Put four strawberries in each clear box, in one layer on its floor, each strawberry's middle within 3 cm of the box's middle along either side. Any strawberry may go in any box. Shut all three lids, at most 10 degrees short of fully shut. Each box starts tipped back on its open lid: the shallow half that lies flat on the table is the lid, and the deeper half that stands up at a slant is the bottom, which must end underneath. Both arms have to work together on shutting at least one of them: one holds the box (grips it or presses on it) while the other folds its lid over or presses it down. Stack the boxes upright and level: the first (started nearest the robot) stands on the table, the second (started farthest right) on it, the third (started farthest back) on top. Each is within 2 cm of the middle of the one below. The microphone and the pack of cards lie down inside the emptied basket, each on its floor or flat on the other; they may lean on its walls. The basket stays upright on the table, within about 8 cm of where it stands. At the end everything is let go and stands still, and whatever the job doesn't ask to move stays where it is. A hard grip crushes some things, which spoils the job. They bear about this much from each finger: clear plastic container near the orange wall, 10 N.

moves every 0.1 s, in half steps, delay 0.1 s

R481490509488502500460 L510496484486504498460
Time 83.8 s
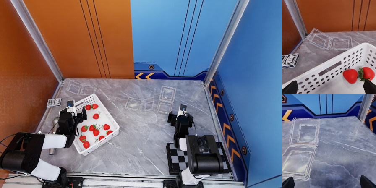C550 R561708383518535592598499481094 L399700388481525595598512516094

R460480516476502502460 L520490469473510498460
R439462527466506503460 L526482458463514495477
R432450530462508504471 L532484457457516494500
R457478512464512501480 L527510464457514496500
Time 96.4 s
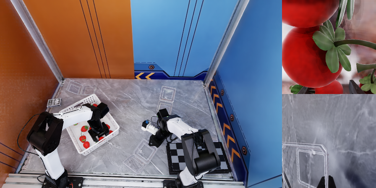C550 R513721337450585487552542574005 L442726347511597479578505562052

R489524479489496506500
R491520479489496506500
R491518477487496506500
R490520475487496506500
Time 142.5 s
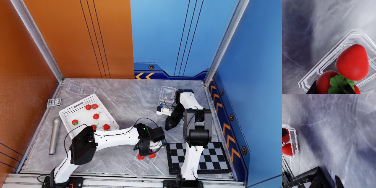C550 R539713358460587470550548573023 L507723331505599509515508402034

hold
L500500500500500500514
L500500500500500500508
hold
hold
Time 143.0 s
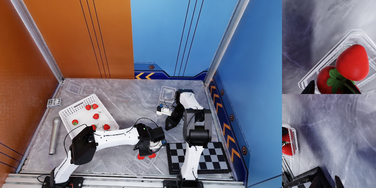C550 R539713358460587470550548573023 L507723331505599509515508402044

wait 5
L500480498
L497462496
L497434496500504500500
L502410498502510500500
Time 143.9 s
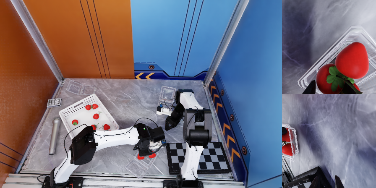C550 R539713358460587470550548573023 L506722330504600509515508401042

L494378499502518498500
L482360499500526500500
L449382508499530504500
L423406515497534507500
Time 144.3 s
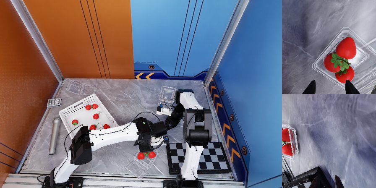C550 R539713358460587470550548573023 L508709331505599510507509401042

L403432526495532509500
L398454533493530509500
L404466532493530505500
L409474530493532505500
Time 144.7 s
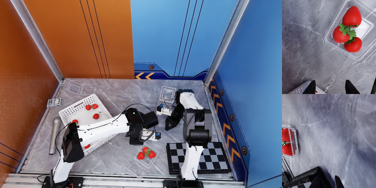C550 R539713358460587470550548573023 L495701337501600508494508400042

L440472517496526499500
L444470518497526496500
L438472519495526497500
L425472529496528499500
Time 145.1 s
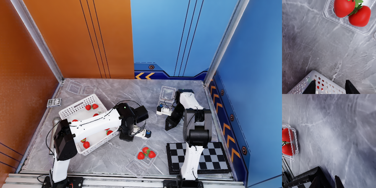C550 R539713358460587470550548573023 L483701341497600505482504402042

L445472524497522496500
L443474523497524496500
L438476521498526498500
L423476527496528501500
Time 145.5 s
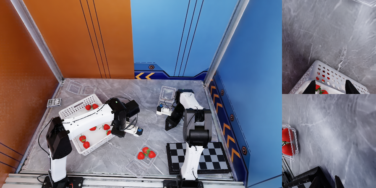C550 R539713358460587470550548573023 L473701346495600503473501404042

L441474523499522496500
L438474521500524498500
L434476520498526500500
L423476529498528500500
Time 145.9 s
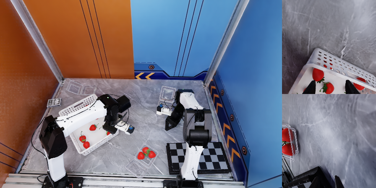C550 R539713358460587470550548573023 L463701351493600501464498407042

L439478523498522500500
L434478520498524502500
L432478518498528502500
L418478522497530505500
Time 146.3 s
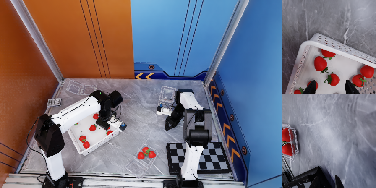C550 R539713358460587470550548573023 L453701357492600500455496411042

L432476516498522502500
L434478516498524502500
L429480514497526505500
L418480522497530505500
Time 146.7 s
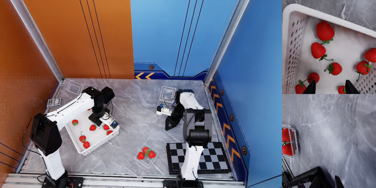C550 R539713358460587470550548573023 L443700362490599500447494416042

L433480514497522505500
L446500506496520503500
L458518500496518503500
L462526502498516500500
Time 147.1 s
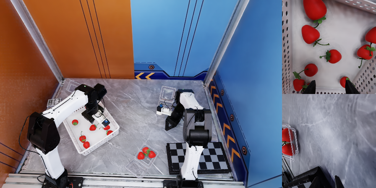C550 R539713358460587470550548573023 L433702365487599498440491421042

L463520509502512500500
L477506511506510497500
L489504508506508497500
L495504505506506497500
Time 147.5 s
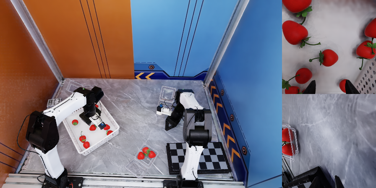C550 R539713358460587470550548573023 L427707366485599497436488424042

L494506501
L494504501
L494502501
L494502501
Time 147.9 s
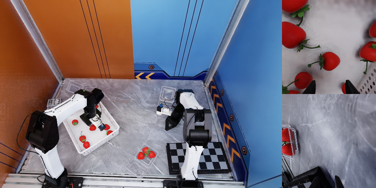C550 R539713358460587470550548573023 L427711366485599498434488426042

L494504499
L494500499
L496492501
L496488501
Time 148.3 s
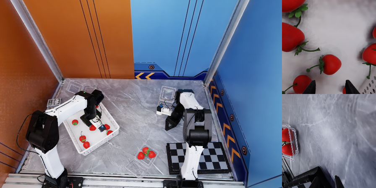C550 R539713358460587470550548573023 L427713366485599499434489426042

L496488499
L495488497
L495488497
L495488497
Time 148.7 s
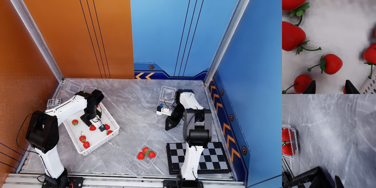C550 R539713358460587470550548573023 L427713367485599499434490426042

L497488496
L499490494
L499494494
L501498494
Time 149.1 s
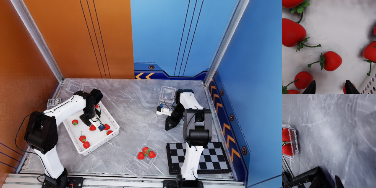C550 R539713358460587470550548573023 L426712367486599501434491425042

L501502496
hold
hold
hold
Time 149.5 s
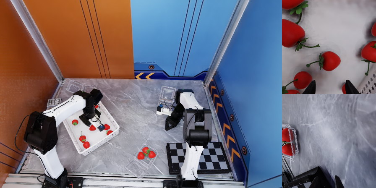C550 R539713358460587470550548573023 L426712366486599500434491425042

hold
L498516500498500498512
L494532503498498498512
L492548503500498500507
L495552509
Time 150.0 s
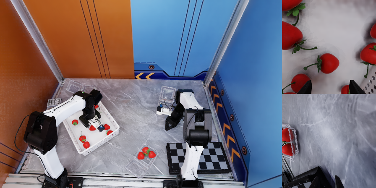C550 R539713358460587470550548573023 L425713365486599498435490425054

L500550512
L500544516
L500534516
L498532514
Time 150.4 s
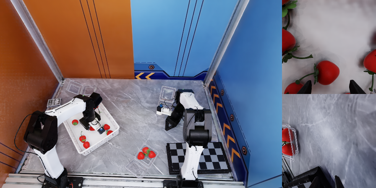C550 R539713358460587470550548573023 L425718365487599499435490425054

L498532512
L497536508
L497538507
L497536508
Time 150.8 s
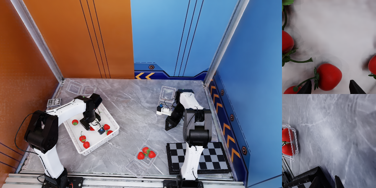C550 R539713358460587470550548573023 L425721365487599500435491425054

L497530508
L497524508
L499520508
L499520506
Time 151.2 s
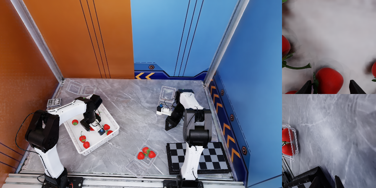C550 R539713358460587470550548573023 L424723366487599500435491425054

L499518506
L499518504
L499516504
L498510502
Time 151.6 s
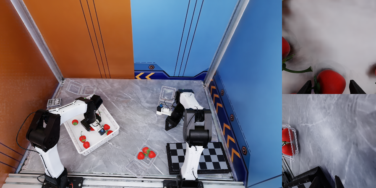C550 R539713358460587470550548573023 L425725366487599499435491425054

L498504502
hold
hold
hold
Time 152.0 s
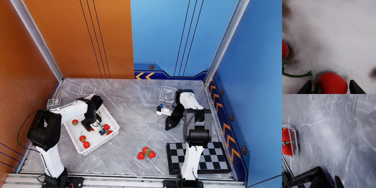C550 R539713358460587470550548573023 L425725366487599500435491425054

hold
L498500500498500500474
L498500500498500500474
L500498500498500500486
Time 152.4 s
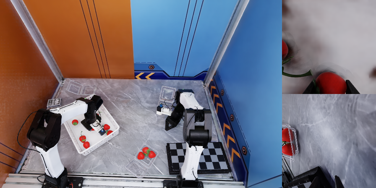C550 R539713358460587470550548573023 L424726367486599500435491425039

L500498500500500498492
L500498500500500498492
L500498500500500498492
L504478499
L508458499
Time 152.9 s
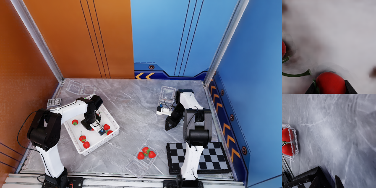C550 R539713358460587470550548573023 L424726367486599499435490425037

L508430499500496498490
L510406501502492498490
L511376494502484498490
L512352488503478495490
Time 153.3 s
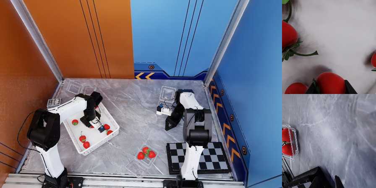C550 R539713358460587470550548573023 L424718368486599498436490424037

L541358462501468494490
L567378436497460492490
L583426417493460491490
L585460417491460491490
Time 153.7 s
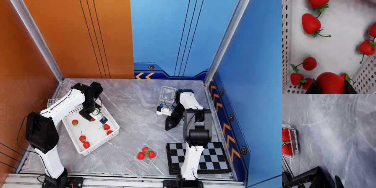C550 R539713358460587470550548573023 L431699367488599500445494416037

L578478426493460491490
L557478449497468492490
L562478454501468492490
L570478453502468490490
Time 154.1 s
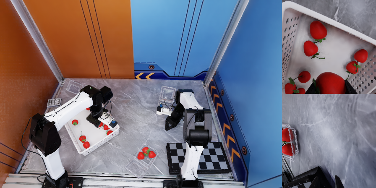C550 R539713358460587470550548573023 L442698357489599494457490410037

L582480450502466490490
L569480458502472490490
L569480460500470488490
L573484459501468490490
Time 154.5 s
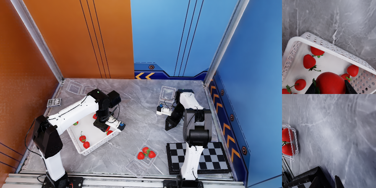C550 R539713358460587470550548573023 L453697351492599493467491406037

L582486454501466490490
L571490459499474490490
L571494459497472490490
L573494459497468490490
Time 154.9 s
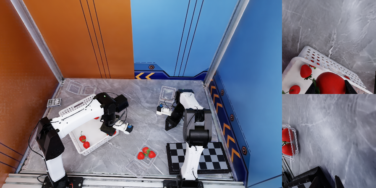C550 R539713358460587470550548573023 L463696344496600493478492403037

L586492455499466490490
L575492459499474490490
L575492461499472490490
L577492460498470488490
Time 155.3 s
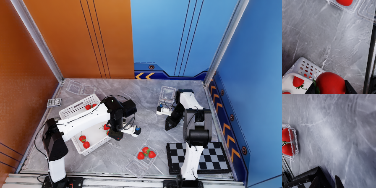C550 R539713358460587470550548573023 L473696338498600491489491401037

L589492457498466488490
L575494463498474488490
L577492462498472488490
L581492460498470488490
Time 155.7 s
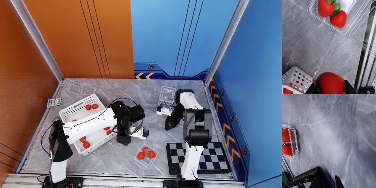C550 R539713358460587470550548573023 L483696332501600490500490400037

L593490456500468488490
L577492460498474488490
L577494458498472488490
L579494458498470488490
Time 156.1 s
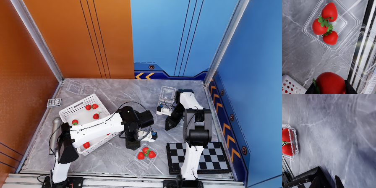C550 R539713358460587470550548573023 L493696326504599490511490401037

L591494456498466486490
L577496460498474488490
L562522467497478494490
L551546472496480503490
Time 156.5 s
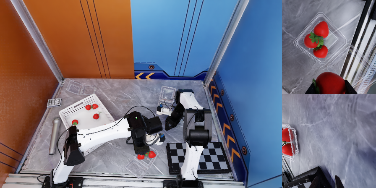C550 R539713358460587470550548573023 L503697320508599491522489403037

L551562476497482505490
L542574482497486507490
L532570483499492506490
L525558490501494504490
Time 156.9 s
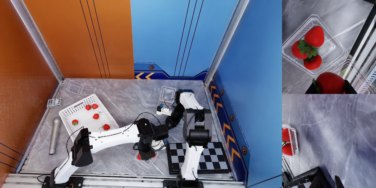C550 R539713358460587470550548573023 L507708317501599488530488405037

L517552493501496504490
L513542494
L511538492
L513532492
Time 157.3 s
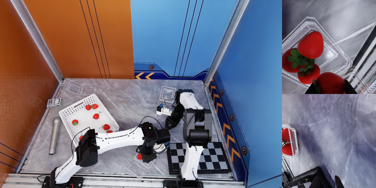C550 R539713358460587470550548573023 L508715317497599487532488406037

L515530492502498498490
L517524491
L515526492
L513526490
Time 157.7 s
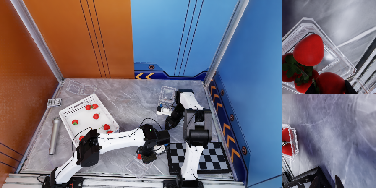C550 R539713358460587470550548573023 L508719317497599487532488406037

L511526490
L513522490
L513516492
L513512492
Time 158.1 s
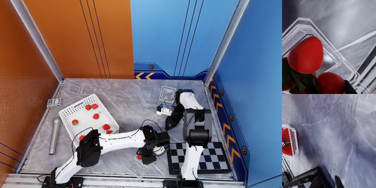C550 R539713358460587470550548573023 L508722316497599487532488406037

L511510492
L509510493
L509510491
L509508491
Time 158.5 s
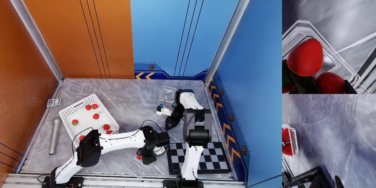C550 R539713358460587470550548573023 L508722316497599487532488406037

L509506493
L506504497
hold
hold
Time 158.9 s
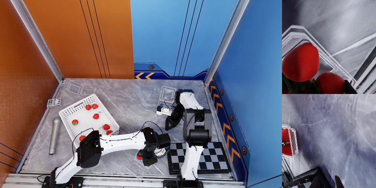C550 R539713358460587470550548573023 L509723315498599487532488406037

hold
hold
hold
L498500500500500500514
L498500500500500500508
